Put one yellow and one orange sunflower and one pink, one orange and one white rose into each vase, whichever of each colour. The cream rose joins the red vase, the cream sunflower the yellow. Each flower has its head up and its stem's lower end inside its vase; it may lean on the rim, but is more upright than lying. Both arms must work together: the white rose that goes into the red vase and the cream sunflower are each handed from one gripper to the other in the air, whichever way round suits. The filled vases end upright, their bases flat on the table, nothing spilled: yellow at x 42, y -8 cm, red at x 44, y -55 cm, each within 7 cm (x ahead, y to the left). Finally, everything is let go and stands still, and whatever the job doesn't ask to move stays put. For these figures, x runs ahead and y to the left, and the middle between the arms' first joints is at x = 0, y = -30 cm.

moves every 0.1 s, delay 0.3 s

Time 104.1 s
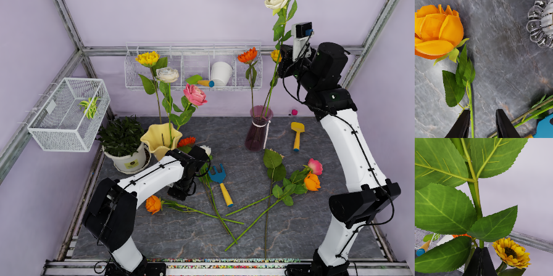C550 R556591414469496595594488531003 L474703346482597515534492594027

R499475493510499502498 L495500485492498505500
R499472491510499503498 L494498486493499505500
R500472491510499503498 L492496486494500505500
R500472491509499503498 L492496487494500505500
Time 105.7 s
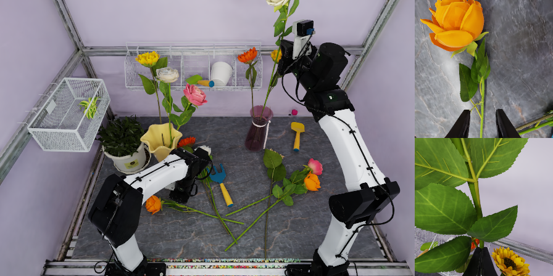C550 R556587414468487594594487530003 L474704341479598505529502596027

hold
R500502500
R500503501
R500503501
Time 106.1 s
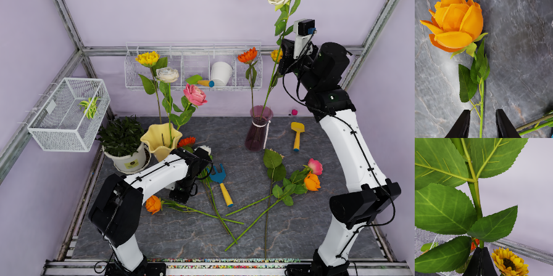C550 R556586413468487594594487530003 L473704342478597505529502596027

R500503501
R500503501
R500502501
R500502501
hold
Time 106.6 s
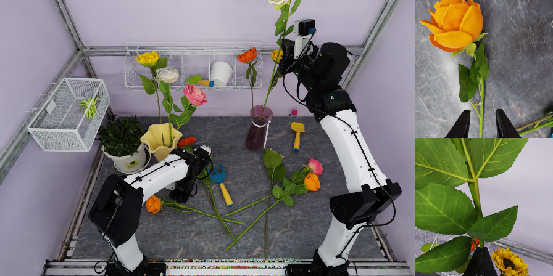C550 R556586413468487594594487530003 L474704342478597505529502596027

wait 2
R497514504500499499498
R495527508499498498498
R494538511499498497498
R492538512500497497498
R492534510502497497498
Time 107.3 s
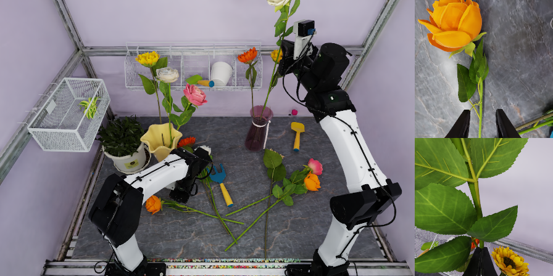C550 R556589414468488594594487530003 L474704342479598505529501596027

R493527507504497497498
R494523505504497498498
R494522504504496498498
R495524505503496498498
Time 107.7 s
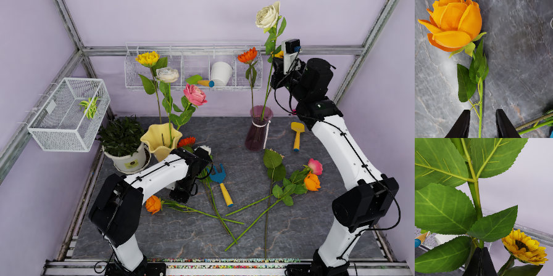C550 R554606418466496594593485533003 L474704342479598505529501596027

R495527506503496498498
R497530507501497498498 L501511499500501500500
R497533509500497499498 L502522497500502500500
R497534510499497499498 L501530496
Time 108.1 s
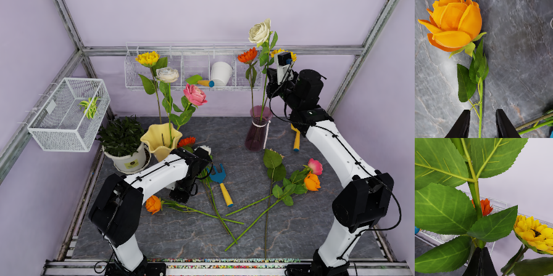C550 R552617420463499593592483537003 L474704342479598505529501596027

R497534511499497499498 L500532495
R497534512498498499498 L501527498
R497529511 L501518500
R498529511497499499498 L501515499
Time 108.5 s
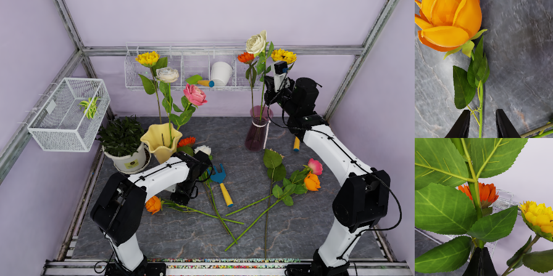C550 R551625421460500592590483539003 L474710342478597505530502595027

R498527510497498499498 L500514498
R499528510497498499498 L499515497
R499530511497499499498 L498514496
R498530510497499499498 L498512496
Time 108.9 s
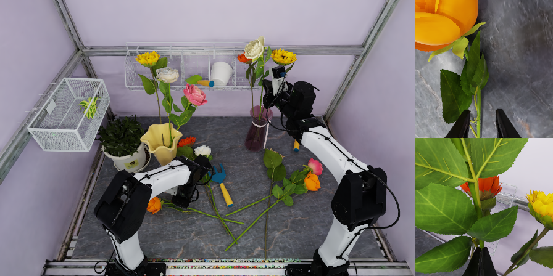C550 R551629422459501591590483540003 L474715342479598506530500595027

R498529510497499499498 L498512495
R498527510497499499498 L498512495
R498525509497499499498 L497512495
R499523509497499499498 L497509495
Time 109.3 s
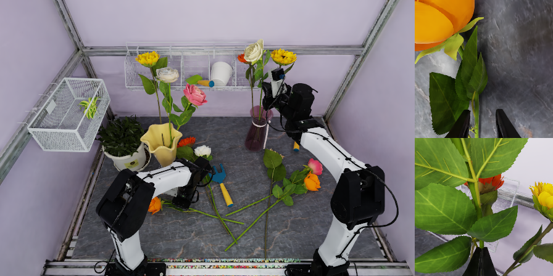C550 R551633423459503591590483541003 L475718343480598507530500595027

R499521508 L497506494
R500520508 L497505494
R500520508 L497505494
R500520508 L498503495
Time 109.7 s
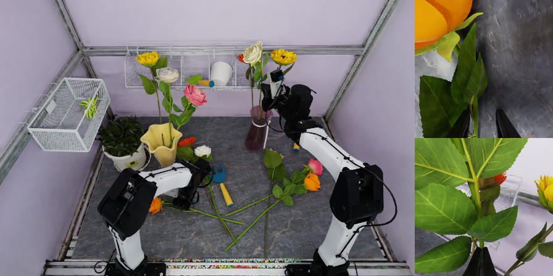C550 R551634423458504591589484542003 L475720343480598507530500595027

R500520507 L499502497
R500518506 L499501498
R500511504
R500501502
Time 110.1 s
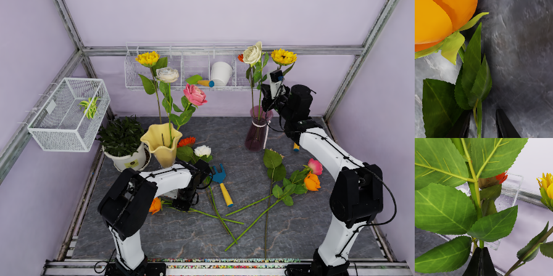C550 R550636424458505591589484542003 L474721342479598506530501595027

R499496500
R499496500
R499496500
R500496500
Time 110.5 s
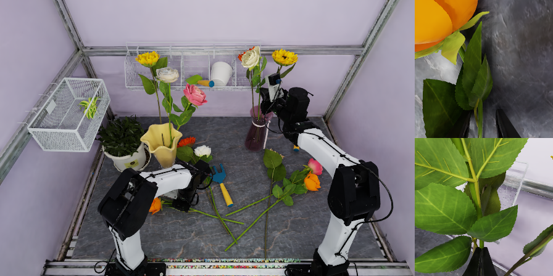C550 R551641425458507590589484543003 L474721341479598506531501595027

R500497500
R500498499
R500498500
hold
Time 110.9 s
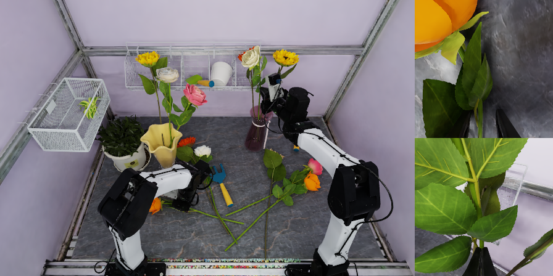C550 R551640425458506590589484543003 L474721341479598506531501595027

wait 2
R500504501 L500500499500500500474
R500508502499500500498 L500500499500500500474
R500512502498499500498 L499500498499500500491
R500515503 L499500498
R500518503496499500498 L499500498
R500520503496499500498 L499500498
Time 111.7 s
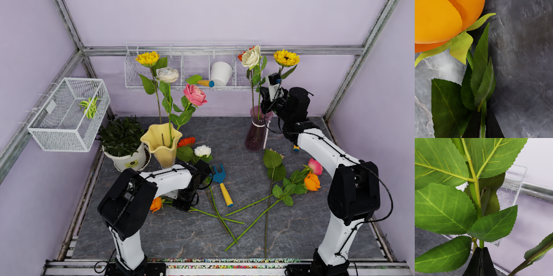C550 R551640425458506590589484543003 L474721342479597507531500595004

R500521503496499500498 L499500498
R500521502496500500498 L500500498
R499518502496500500498 L500500498
R499515501496500500498
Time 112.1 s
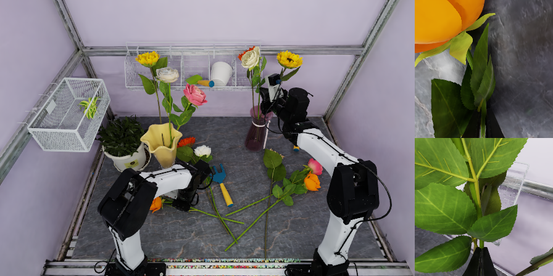C550 R551641426457506590589484544003 L474721342479597507531500595004

R499512501497500500498
R500511501
R500511501
R500511500
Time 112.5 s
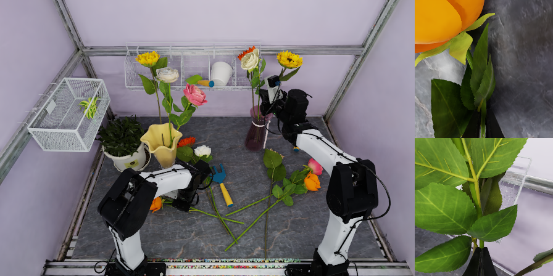C550 R551644426457507590588484544003 L474721342479597507531500595004

R500511500
R500509500
R500505500
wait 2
R500501500499500500524 L499486502501502506497
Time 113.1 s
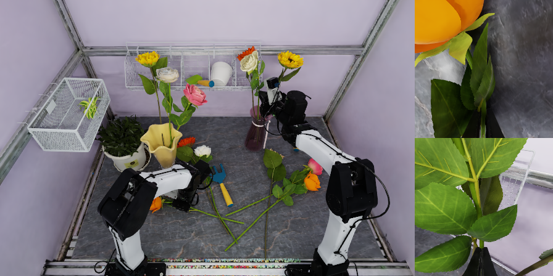C550 R551646426457509590588484544003 L474721342479597507532500595004

R500501500499500500524 L498471506503503512497
R500500500499500500517 L500466510505503513497
R503500489499500500523 L493460518509502515497
R505500479499500500522 L482459519510501517497
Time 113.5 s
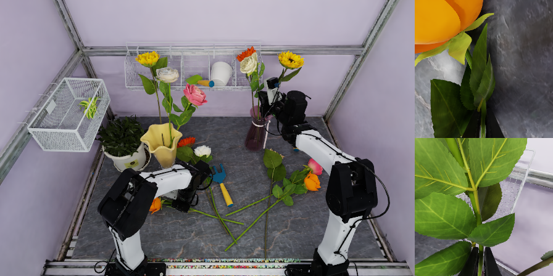C550 R551646426457509590588485544017 L473720340476597505532503595004

R507498473500500500512 L477461517509501518497
R512481465504500501500 L472462518509500516497
R517468460507500502500 L468463518510499514497
R521466456508500502500 L463464518510498513497
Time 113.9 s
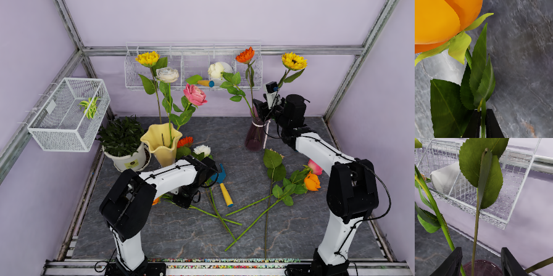C550 R551653424457514589588486545048 L472710342464593508535505594004

R522468456508500502500 L461462520511498511497
R520474457506500501500 L466455522513502511497
R518479458505500501500 L473449524514507511497
R512481469505499501500 L483456522513508509497
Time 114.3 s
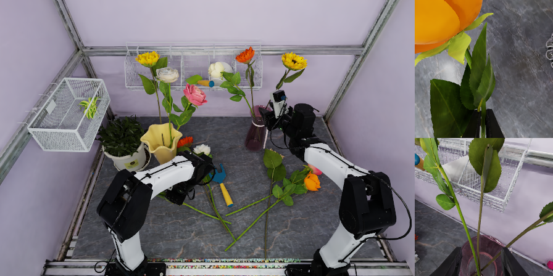C550 R556652412457514589589487545048 L463704343452587509532508594004

R510489472500502502500 L487452522514510509497
R508496473495506503500 L488449522515512509497
R508501474493507503500 L490449521515512508497
R509504477490510504500 L492444521517514508497
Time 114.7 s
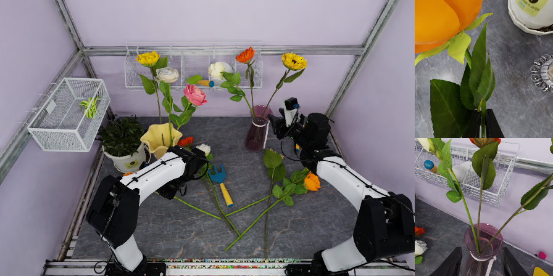C550 R562649401458512590589487544048 L456694346446582517535504594004

R506509480487512505500 L493441520517515508497
R505513483486512504500 L494445519517514508497
R506516483485513505500 L496442519518515507497
R508518482484515505500 L497440519519516508497
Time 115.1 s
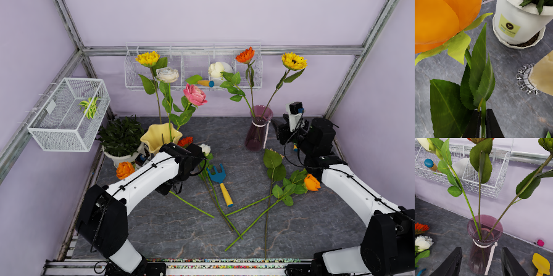C550 R564650394462517591592493539048 L453683348444578530545498589004

R508515483486514504500 L498443519518514507497
R508516482485514504500 L500439521520514506497
R509516482485515504500 L500436521521514506497
R508512483487514504500 L501440520521513505497
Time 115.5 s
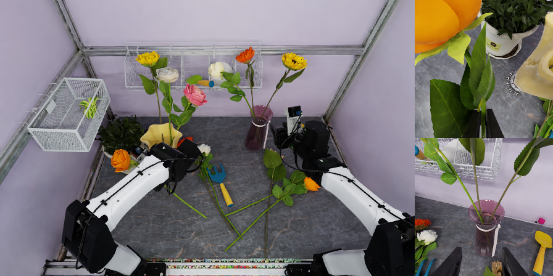C550 R563656390471530591595503530048 L451672350446572544557493582004

R507509482487514505500 L501436519522513505497
R508506482487515505500 L502433519523513505497
R508501483489514505500 L503436519522512505497
R508501483489514505500 L503432519523512504497
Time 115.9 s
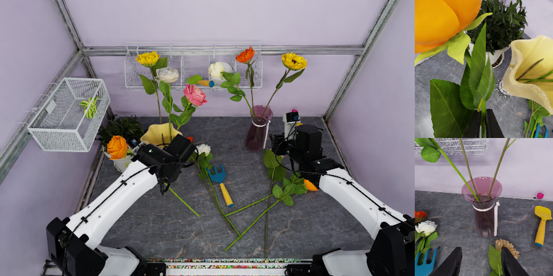C550 R564664386480544587598511517048 L450660352450564558568488572004

R508504482488515505500 L503429518524512504497
R507504483489514504500 L502431517523510503497
R506506482488514504500 L502428517524510503497
R507510481487514503500 L501425517525510503497
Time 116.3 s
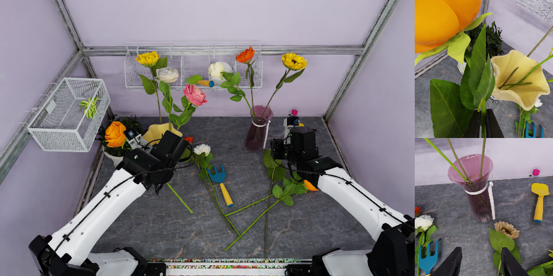C550 R565670381488556582598517503048 L451649354458556572579484559004

R507510482487513503500 L500429516524509502497
R507512481486514503500 L501425515525510502497
R507513479485514503500 L503422515526511501497
R506511481487513502500 L503425513525510501497
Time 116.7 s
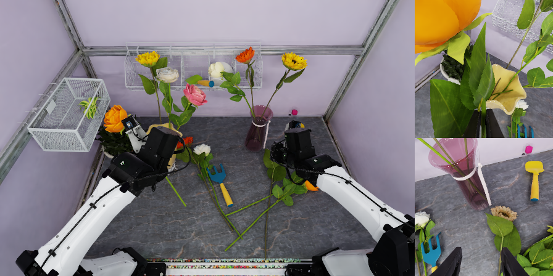C550 R566674376494566575597522489048 L452637357465544583587482546004

R507512479486513502500 L503421513526511501497
R507513478485514503500 L504418512527511501497
R506507483490511502500 L502428509524508499497
R505504485492509501500 L502433505522507498497
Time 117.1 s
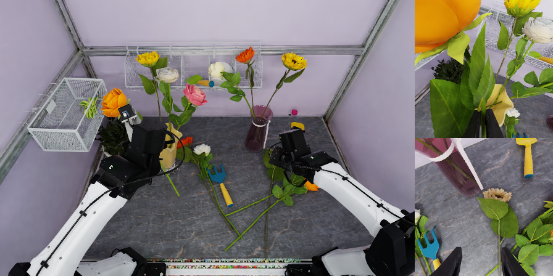C550 R566680371499577564594523474048 L452626361473533590592482534004

R504506482490509501500 L502430506524508500497
R504511478486511502500 L502421508526510501497
R504510480487510502500 L501423507526509501497
R503512476485512503478 L503419508528511502497
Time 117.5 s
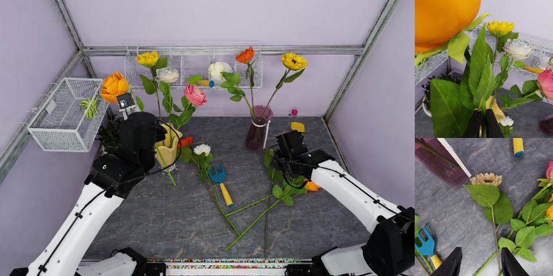C550 R568684367503584554589523461048 L454617364481523595596483523004

R503513473483513504478 L505418510529512504497
R503509478486511503488 L504427507526510503497
R503511475484512504500 L505427509528511505497
R504513473482513505500 L505427509530512507497
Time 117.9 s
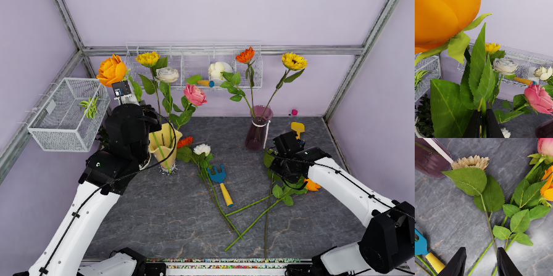C550 R568690362505591542583519448032 L454606368489511599598485513004

R503508478486510503500 L502432505528509505497
R504509477485511503500 L504440507527510507497
R504508477485511503500 L504446506527510507497
R504508478486510503500 L501451506526508507497
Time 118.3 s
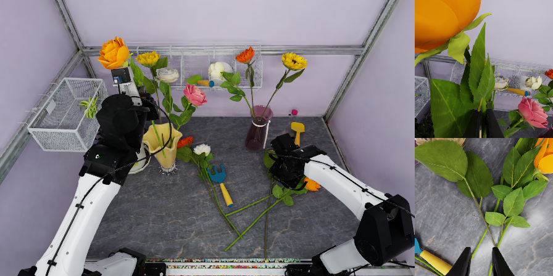C550 R568695356504596527576514436027 L455599375498500600600490502004

R504507480487509503500 L502462505523507506497
R503505483489507502500 L503466501520505504497
R503505485490506501500 L501466498519504503497
R503505485490505500500 L499464496518502502497
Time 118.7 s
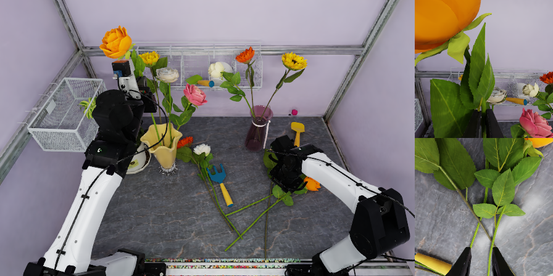C550 R568699351502599515568509427027 L456596380507491599600497493004

R503504486491504500500 L497465496518501501497
R504503486491504500500 L497467496517501501497
R505503486492504500500 L496469496516501501497
R505502487492503499500 L496468496516501501497
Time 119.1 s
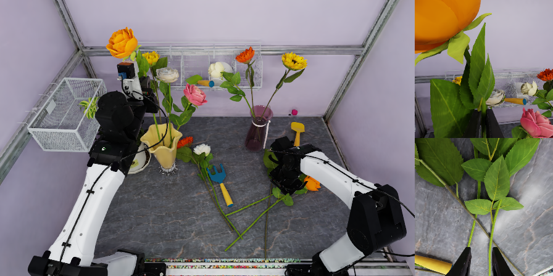C550 R568702349500600508563506422027 L457598383512488598599501488004

R505501487493502499500 L496465494516500500497
R505500488494500498500 L497463493516500500497
R505498489495500498500 L496463492515499500497
R505498489495500498500 L496463491515499500497
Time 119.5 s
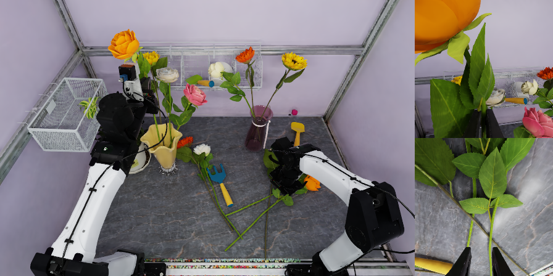C550 R568703348498600504560504420027 L457600384514487598599503486004

R505498489495500498500 L496464491515499500497
R505498491496500498500 L496464491515499499497
R503498494 L496466492514499499497
R502498497 L496471492512499499497
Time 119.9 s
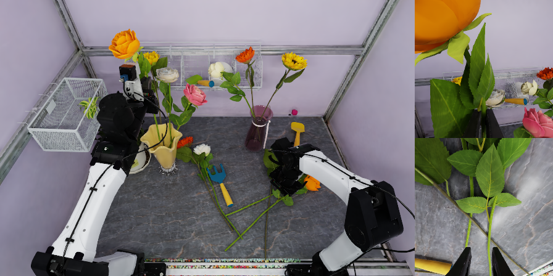C550 R568704347498600502559503419027 L457599384515486598599503486004

R501498500 L497476493509500499497
R500498502 L498481494507500499497
R500498502 L499486495504500499497
R500498503 L500491497
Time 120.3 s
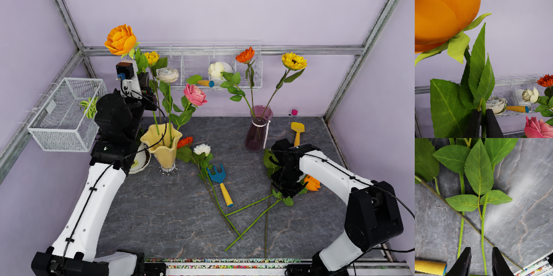C550 R569704345499600498559499419027 L456595384514478597599504487004

R500498502 L501497498
R500499502
L501503500
L501503500
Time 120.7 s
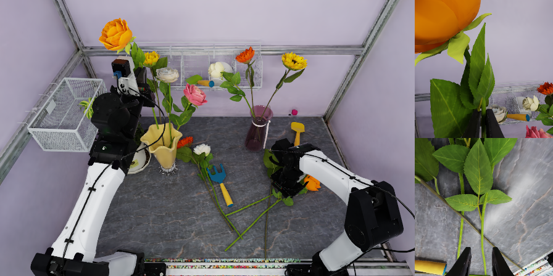C550 R569704345499600498559499419027 L456590383513473595599504487004

L501503500
L500503501
L500503501
L500503501
L500502500
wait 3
